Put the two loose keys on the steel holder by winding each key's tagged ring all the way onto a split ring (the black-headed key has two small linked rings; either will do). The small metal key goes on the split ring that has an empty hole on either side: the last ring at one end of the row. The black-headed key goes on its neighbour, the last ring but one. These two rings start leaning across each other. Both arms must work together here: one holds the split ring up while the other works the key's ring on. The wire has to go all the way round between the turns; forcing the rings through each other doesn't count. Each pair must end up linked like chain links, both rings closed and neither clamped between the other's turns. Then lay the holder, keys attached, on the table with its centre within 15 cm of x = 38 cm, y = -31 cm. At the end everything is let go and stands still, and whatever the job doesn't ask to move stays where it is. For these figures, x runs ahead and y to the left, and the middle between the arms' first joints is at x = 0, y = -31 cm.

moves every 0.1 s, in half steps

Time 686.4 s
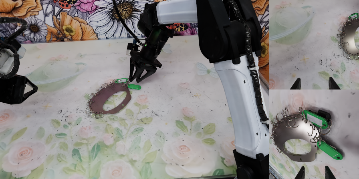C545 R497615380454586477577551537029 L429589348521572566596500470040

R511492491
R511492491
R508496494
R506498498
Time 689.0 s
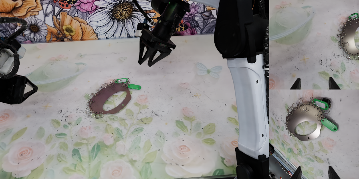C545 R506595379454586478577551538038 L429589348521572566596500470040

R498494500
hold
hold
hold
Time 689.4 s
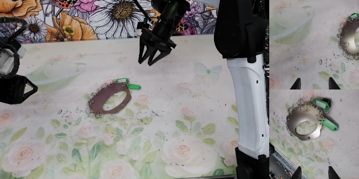C545 R506595379454586478577551538038 L429589348521572566596500470040

hold
hold
hold
hold
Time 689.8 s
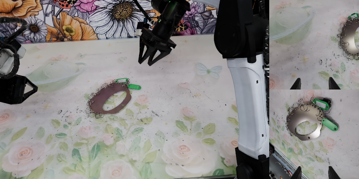C545 R506595379454586478577551538038 L429589348521572566596500470040

hold
hold
hold
hold
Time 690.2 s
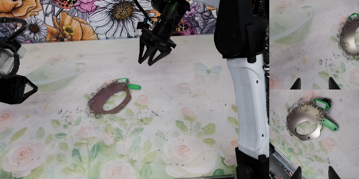C545 R506595379454586478577551538038 L429589348521572566596500470040

hold
hold
hold
hold
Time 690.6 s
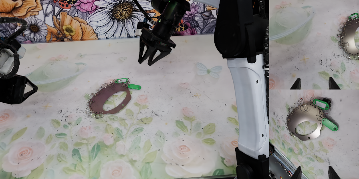C545 R506595379454586478577551538038 L429589348521572566596500470040

done
